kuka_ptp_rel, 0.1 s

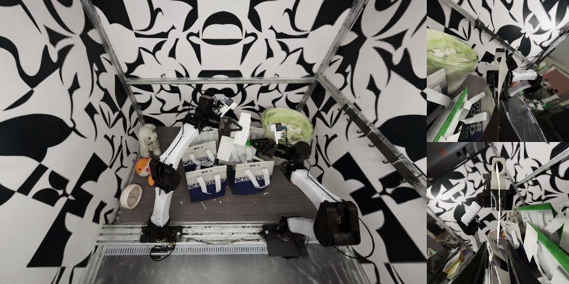R joints 3 74 45 49 -69 54, 307 -132 362, 29 95 12, 81 -18 -56, 31. L joints -27 122 134 -37 76 -9, 355 -69 404, -28 -95 -11, -79 17 58, 0. Camera -118 61 893, 63 -2 -78, -1 -100 1

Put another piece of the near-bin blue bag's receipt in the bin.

R: PTP_REL {A1 0.02, A2 -0.04, A3 0.09, A4 -0.11, A5 0.04, A6 -0.04}
R: GRIP(32.0)
L: GRIP(0.0)
